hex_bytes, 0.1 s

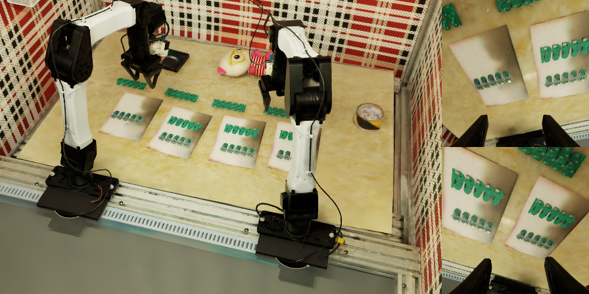R 161 920 1015, -3 100 -4, 98 4 18, 58. L -233 908 1114, -1 100 0, 82 1 -57, 58. Camera 1068, 0 73 68, 100 0 0

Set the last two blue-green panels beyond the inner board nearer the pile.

8008037F780080080056180080080080080080057B
